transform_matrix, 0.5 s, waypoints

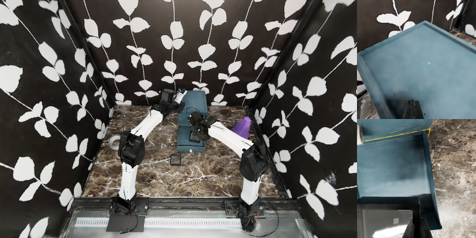R 366 -90 131, 35 -7 -93, -20 -98 0, 7. L 554 18 235, 66 -59 -46, -67 -74 0, 0. Camera -113 52 907, 62 -1 -78, 0 -100 1
right matrix: 0.914 -0.204 0.352 0.366 -0.191 -0.979 -0.071 -0.090 0.359 -0.003 -0.933 0.131; gripper: 0.007
left matrix: 0.340 -0.668 0.662 0.554 -0.310 -0.744 -0.592 0.018 0.888 -0.004 -0.460 0.235; gripper: 0.000

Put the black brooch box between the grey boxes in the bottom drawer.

right matrix: 0.936 -0.097 0.338 0.401 -0.094 -0.995 -0.026 -0.075 0.339 -0.008 -0.941 0.076; gripper: 0.000
left matrix: 0.415 -0.663 0.623 0.547 -0.338 -0.749 -0.570 0.024 0.845 0.026 -0.535 0.210
